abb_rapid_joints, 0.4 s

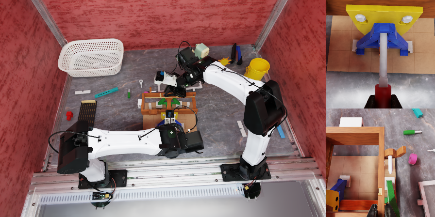R joints 33 108 89 -45 -33 -46, 326 14 148, 2 65 -76, 100 -4 -1, 7. L joints -81 94 69 -58 -32 -78, 134 10 115, 53 -2 -85, -3 -100 1, 18. Camera -133 34 831, 49 0 -87, -5 -100 -2
T_ROB_R: MoveAbsJ [32.6,107.8,89.3,-44.8,-33.2,-46.5], vmax, fine, tool0;
T_ROB_R: g_MoveTo 7.2;
T_ROB_L: MoveAbsJ [-81.1,93.5,69.3,-58.4,-31.8,-78.1], vmax, fine, tool0;
T_ROB_L: g_MoveTo 17.5;

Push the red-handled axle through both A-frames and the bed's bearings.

T_ROB_R: MoveAbsJ [32.4,107.7,89.4,-44.8,-33.2,-46.7], vmax, fine, tool0;
T_ROB_R: g_MoveTo 0.0;
T_ROB_L: MoveAbsJ [-79.8,94.6,68.1,-54.9,-33.8,-76.9], vmax, fine, tool0;
T_ROB_L: g_MoveTo 0.0;
